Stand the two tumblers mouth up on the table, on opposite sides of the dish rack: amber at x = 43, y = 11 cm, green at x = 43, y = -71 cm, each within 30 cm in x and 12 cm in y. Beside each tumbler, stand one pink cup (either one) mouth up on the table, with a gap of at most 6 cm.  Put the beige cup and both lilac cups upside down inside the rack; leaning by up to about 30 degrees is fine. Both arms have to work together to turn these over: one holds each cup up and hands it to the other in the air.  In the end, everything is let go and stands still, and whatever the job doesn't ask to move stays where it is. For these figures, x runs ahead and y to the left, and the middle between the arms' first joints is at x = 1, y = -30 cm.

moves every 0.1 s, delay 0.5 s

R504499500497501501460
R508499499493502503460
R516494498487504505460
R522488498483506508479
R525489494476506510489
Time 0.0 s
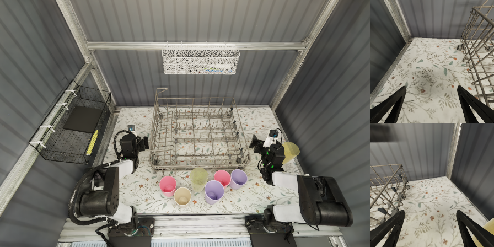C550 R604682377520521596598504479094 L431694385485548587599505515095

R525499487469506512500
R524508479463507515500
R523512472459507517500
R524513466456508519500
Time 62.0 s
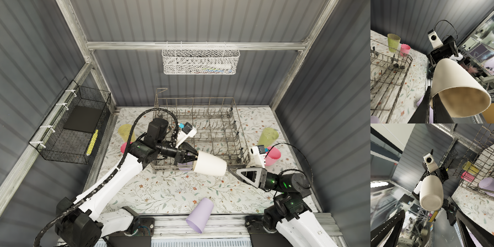C550 R541639312404480521493586550093 L515640325596522483497448415005

R479495503
R473490507
R470485510502504501500
R470483514503506501500
R477481514505507503500
R483477512507507504500
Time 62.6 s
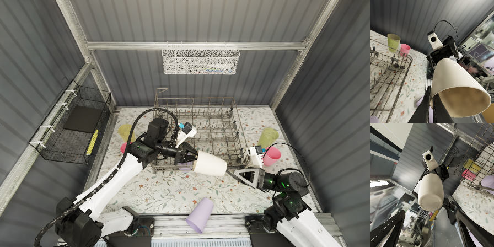C550 R539640311404481519492587548093 L515640326596522483497448415005

R493476508508506505500
R499478506507505505500
R502481503506503505500
R502482501505502505500
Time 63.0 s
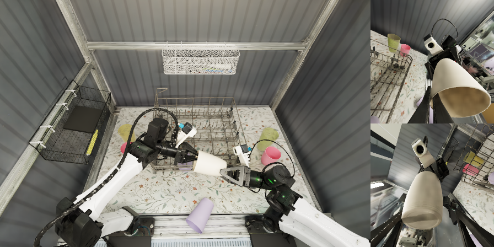C550 R528641312402486517495590543093 L515640326596522483497448415005

R502483500505501504500
R502484499505501504500
R501486499504500503500
R501490499503500502500
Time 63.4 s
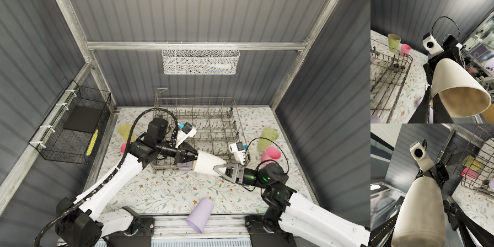C550 R524640315403486520497589545093 L515640326596522484498448415005

R501494499
R500499499
hold
hold
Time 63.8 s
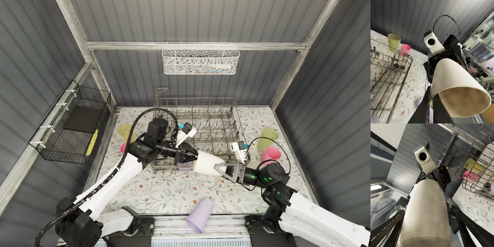C550 R524638315404483521495588548093 L515640326596522484498448415005

hold
hold
hold
hold
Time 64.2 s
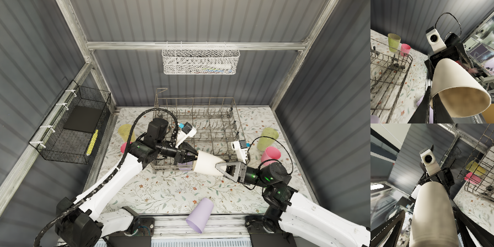C550 R525635315404481521494587550093 L515641326596523484498448415005

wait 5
R500501500499500500460
R500501500500500500460
R500500500500500500460
R500499500500500501460
R500499500500500501460
R500499500500500501460
R501499499
R501498499
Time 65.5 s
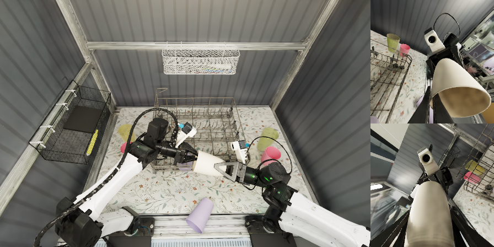C550 R524636315404482521495587549069 L515640325596522483497448415005

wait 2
L500501500500500501530
L500501500500500501530
L500500499500500500521
L500497499
R500502501 L500497498
R500503502 L500497498
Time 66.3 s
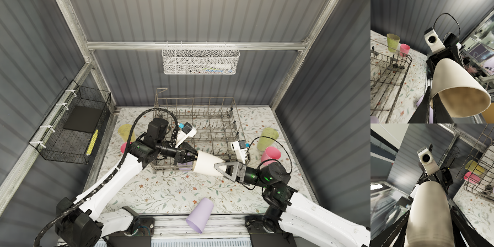C550 R524636315404482521495587549069 L515640326596522483498448415009

R506503502499501496490 L492495500
R512503503498502493490 L484494502
R521507508495504485490 L473493502501502500500
R529506512494506479490 L467492500501503501500
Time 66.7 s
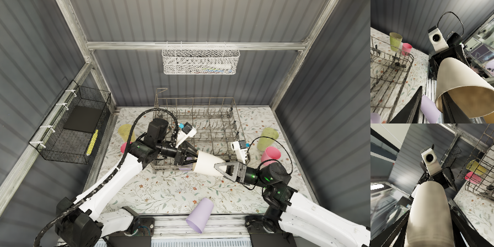C550 R524635315404481521494587549069 L515641326596524485500447415034

R526513525490507471490 L477501490504506506500
R520528534485508464490 L489513481504509511500
R507542545479507457490 L508531469508513520500
R500551551475507452490 L519541464512515528500
R497550549476506450490 L527550461517516535500
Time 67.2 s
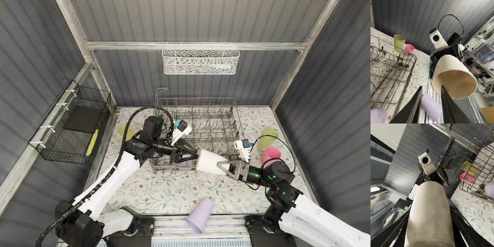C550 R527636317404486525499588547069 L511640329596524487501448414034

R499546545479506449490 L528554465521515539500
R500548530480504448490 L527559469524513541500
R502545520481503449490 L526561474526512542500
R506550508479502448490 L522562478527510540500
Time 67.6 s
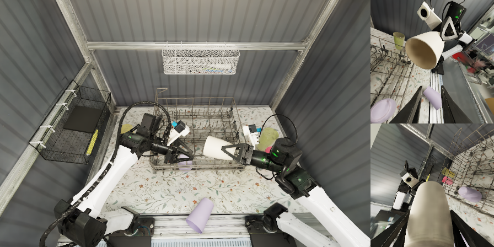C550 R534635332410519539533588535069 L508641325592535482499458409034

R510554499477502448490 L520560481527509538500
R515551489478501452490 L513557488524506532500
R519544483479501456490 L508552493521504527500
R523532480483501465490 L500543501515500519500
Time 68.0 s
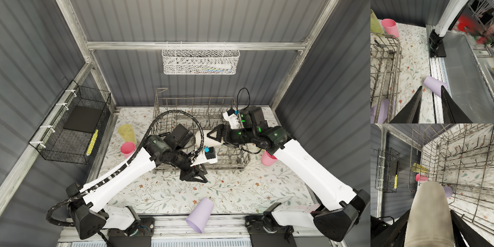C550 R528646351432565535572568513069 L521654309569568474487476404034

R523522481486502472490 L497534505511498512500
R523513481489502480490 L496521507507497507500
R520506485492501487490 L496515505504497505500
R517503487494501491490 L496511503502497504500
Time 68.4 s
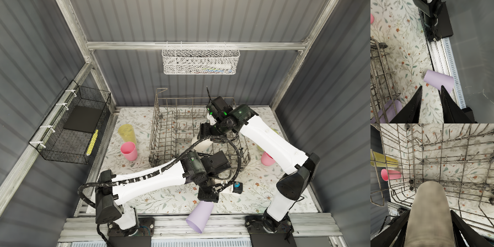C550 R522659357467592520594533503069 L531672297538591485475494403034

R514502489495501493490 L496511501500498504500
R513502490495501493490 L496511500500498504500
R512502490495500494490 L495511499499498504500
R510502491495500495490 L496510499499498503500
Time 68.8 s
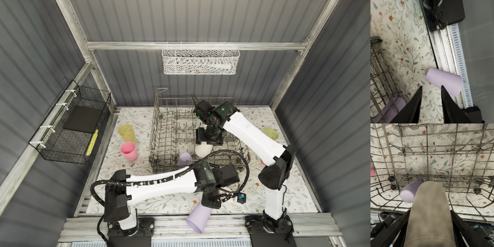C550 R524666355488599511599512501069 L531679298528596495474503404034

R507503493496500496490 L497507499
R505502496497500497490 L499503500
R502502498
hold
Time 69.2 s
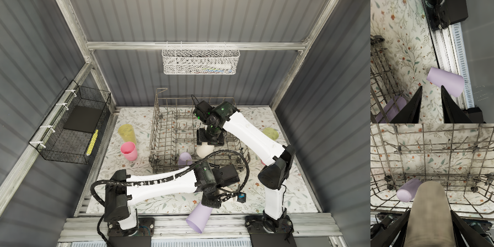C550 R526666354491599510600509500069 L531680299528596496475504403034

hold
hold
hold
R499507499499500498490 L497501497501496500540
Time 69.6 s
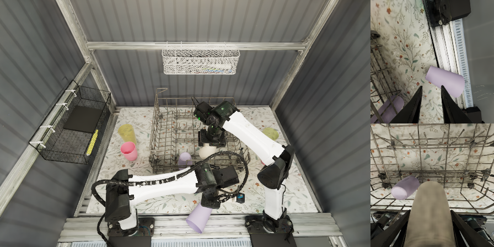C550 R528666352494600506600506500069 L530682298526597496476502403034

R498514496497499497490 L495501494501492500540
R498525496495499495490 L489501488501481498540
R498535495493499493490 L485496484502472495521
R498541497494499494490 L480492481503462492511
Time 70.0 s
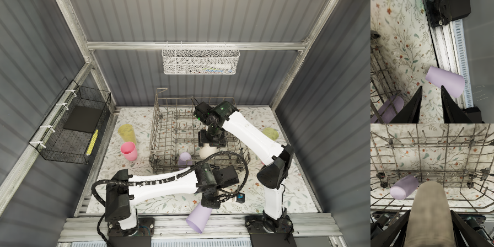C550 R528666352495600506600505500069 L530682298526597496476502403034

R497542499497499497490 L480489481504455489500
R497540501 L479492482504450488500
R496537503 L478496484504447487500
R494530504503500503490 L478500488504447486500
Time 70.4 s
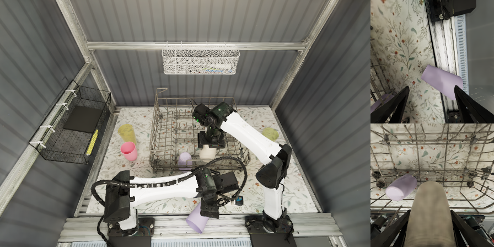C550 R528670351498600503600501500069 L527686295522597499485502401088

R494525505504499504490 L478502491504447485500
R494517505504499504490 L482506497504452485500
R496513504504499504490 L486509502504457485500
R496505503503499503490 L494510509503467488500
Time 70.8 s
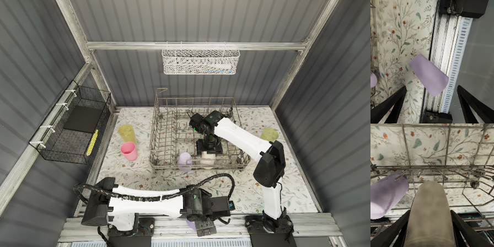C550 R529684349505600496600495501069 L519687285525596511521505402094

R498501502503499503490 L500509512503477490500
R499499501502499502490 L504503511503486492500
L503501509503492495500
L502498507503496497500
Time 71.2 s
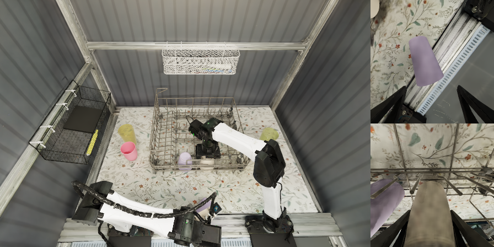C550 R528694350505600496600495501069 L512692279524594525561506421094

L501497507503497498500
L499497507503498499500
L498498507503498500500
L498498506
